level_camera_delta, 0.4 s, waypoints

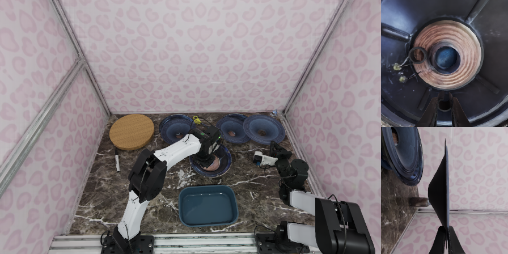R 381 712 489, -9 5 99, -1 -100 5, 2. L 68 818 450, 13 98 13, 74 -1 -68, 19. Camera 906, 0 77 64, 100 0 0

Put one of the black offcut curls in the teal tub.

R500500500 L505451437507501486496
